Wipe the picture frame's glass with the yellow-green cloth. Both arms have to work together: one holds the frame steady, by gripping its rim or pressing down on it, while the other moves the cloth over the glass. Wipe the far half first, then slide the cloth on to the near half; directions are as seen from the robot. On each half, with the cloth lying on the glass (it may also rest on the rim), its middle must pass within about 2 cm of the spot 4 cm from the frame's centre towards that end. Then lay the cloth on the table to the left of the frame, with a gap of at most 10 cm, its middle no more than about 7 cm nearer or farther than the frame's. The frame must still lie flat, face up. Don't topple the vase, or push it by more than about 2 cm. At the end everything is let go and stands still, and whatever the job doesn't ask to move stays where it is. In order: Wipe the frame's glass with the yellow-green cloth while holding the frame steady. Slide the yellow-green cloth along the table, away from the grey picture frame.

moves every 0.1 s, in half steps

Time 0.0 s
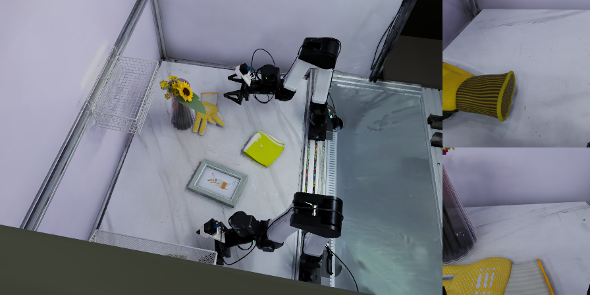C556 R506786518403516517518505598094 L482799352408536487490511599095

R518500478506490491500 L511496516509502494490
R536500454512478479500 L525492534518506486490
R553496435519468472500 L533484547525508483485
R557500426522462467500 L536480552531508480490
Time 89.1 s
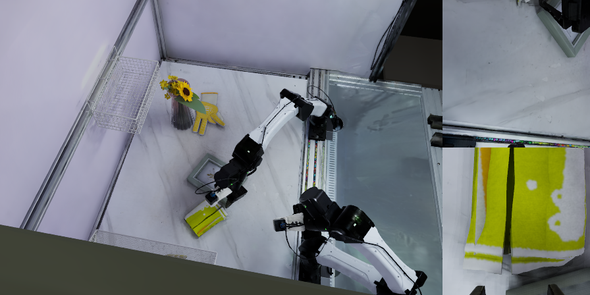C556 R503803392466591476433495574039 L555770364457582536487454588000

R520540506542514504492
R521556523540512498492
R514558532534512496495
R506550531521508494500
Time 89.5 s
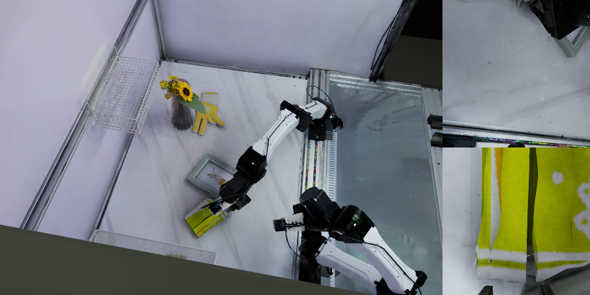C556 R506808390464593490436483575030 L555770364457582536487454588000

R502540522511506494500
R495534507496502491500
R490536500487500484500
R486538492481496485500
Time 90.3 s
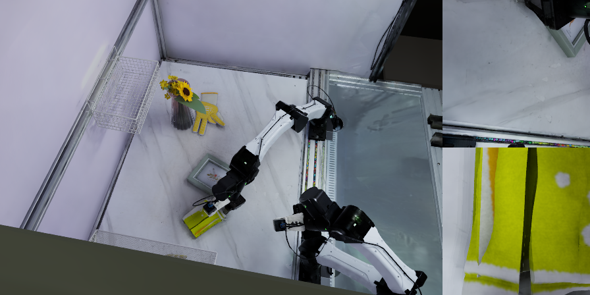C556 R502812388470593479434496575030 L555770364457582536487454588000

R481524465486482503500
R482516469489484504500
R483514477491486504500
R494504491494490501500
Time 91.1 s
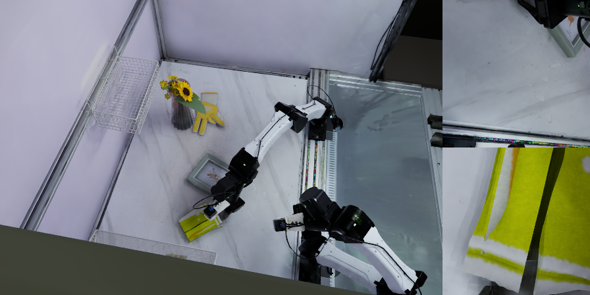C556 R502811385471592472429499570032 L555770364457582536487454588000

R530396531496496503511
R547392546496496501533
R561398555498496500527
R569406560500496500540
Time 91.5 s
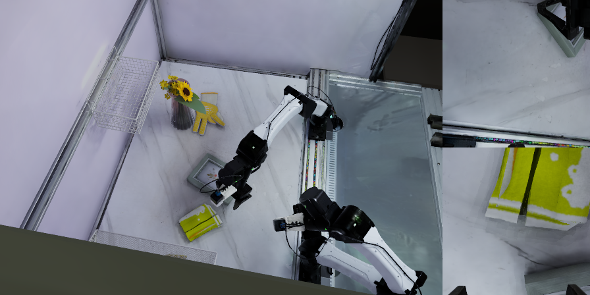C556 R508796392470591471429499570072 L555770364457582536487454588000

R569412560500498500528
R547442542500498500515
R531470523
R518496509
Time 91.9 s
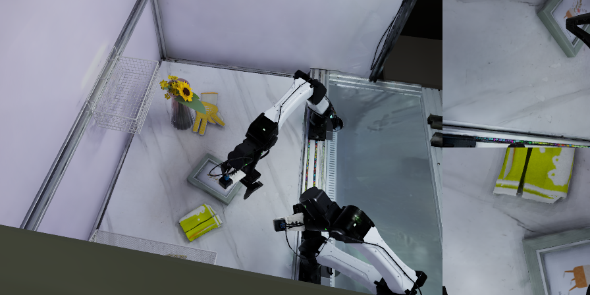C556 R513785397469590469429499570093 L555770364457582536487454588000

R516510507
R514510508
R513506506
R511502504
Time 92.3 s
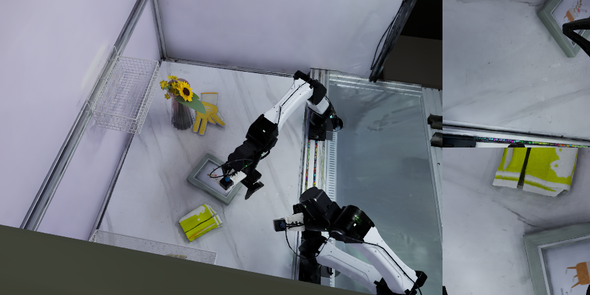C556 R515787398470591471429499570093 L555770364457582536487454588000

R506494501
R502490500
R500490502
R500492502
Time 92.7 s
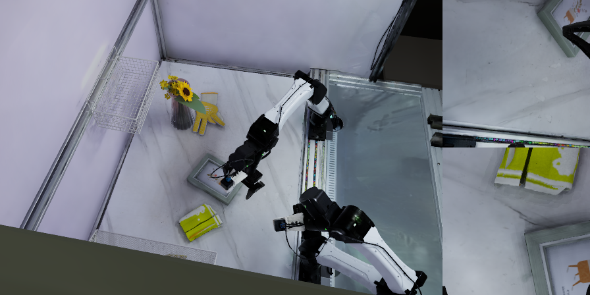C556 R515787398470591471428499570093 L555770364457582536487454588000

R500496502
hold
hold
hold
L500500500500500500540
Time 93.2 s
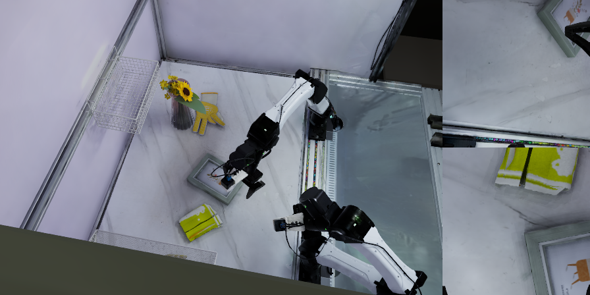C556 R515786398470591470428499570093 L555770364457582536487454588008

L500500500500500500540
L500500500500500500540
L500500500500500500540
L500500500500500500540
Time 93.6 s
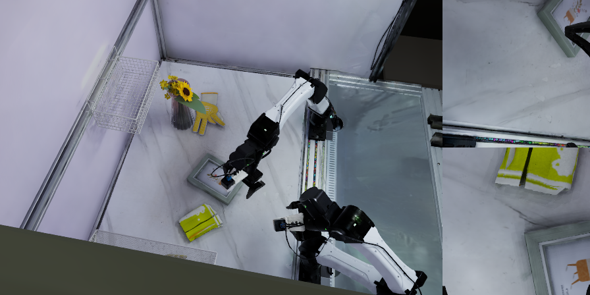C556 R515786398470591470428499570093 L555770364457582536487454588067

L500500500500500500528
L500500500500500500512
hold
hold
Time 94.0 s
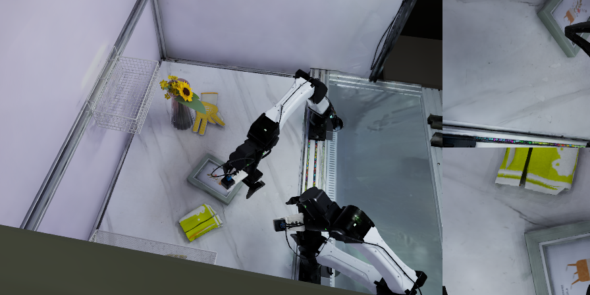C556 R515786398470591470428499570093 L555770364457582536487454588094

hold
hold
hold
hold
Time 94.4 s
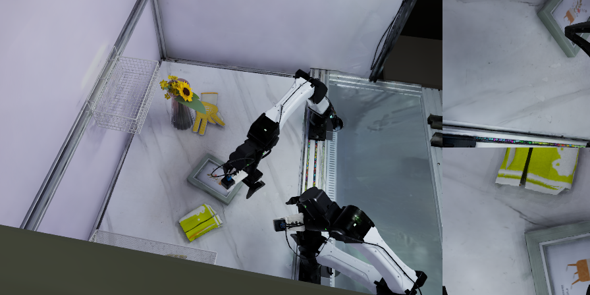C556 R515786398470591470428499570093 L555770364457582536487454588094

hold
hold
hold
hold
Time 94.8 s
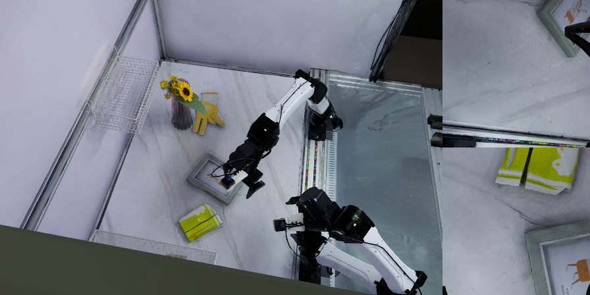C556 R515786398470591470428499570093 L555770364457582536487454588094

hold
hold
hold
hold
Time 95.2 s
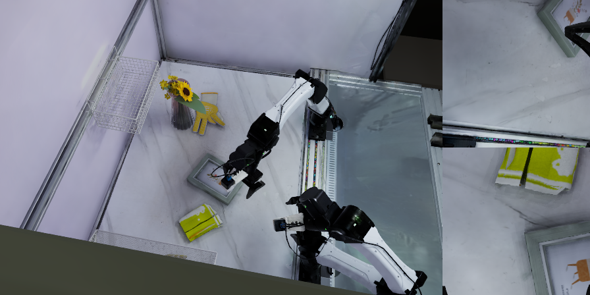C556 R515786398470591470428499570093 L555770364457582536487454588094

done
